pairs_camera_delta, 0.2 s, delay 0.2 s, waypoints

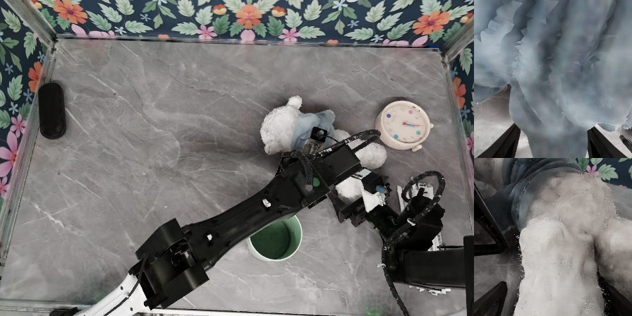R 264 62 750, -49 -61 62, 84 -53 13, 93. L 151 41 748, 12 -6 99, 94 33 -10, 69. Camera 762, -1 -31 -95

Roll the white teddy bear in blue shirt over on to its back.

R: position x=+2 y=-2 z=+2 rotation rx=+0.1 ry=+0.6 rz=+1.1 grip=-13 | L: position x=+7 y=-1 z=+2 rotation rx=-0.2 ry=+0.8 rz=+1.1 grip=-14
